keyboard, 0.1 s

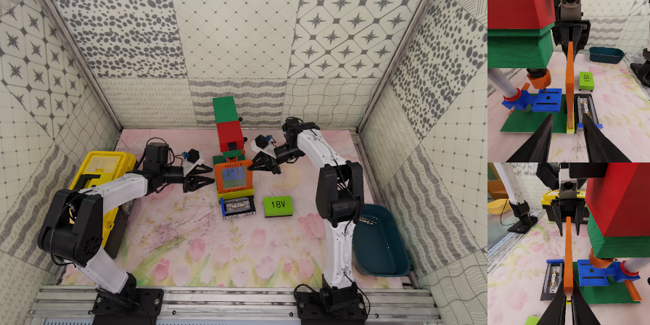R 22 691 505, -91 39 -16, -17 2 99, 8. L -120 711 482, 92 33 20, 21 1 -98, 42. Camera 883, 0 80 60, 100 0 0

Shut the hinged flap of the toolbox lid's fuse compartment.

R> x8 L> d6 f2 w1
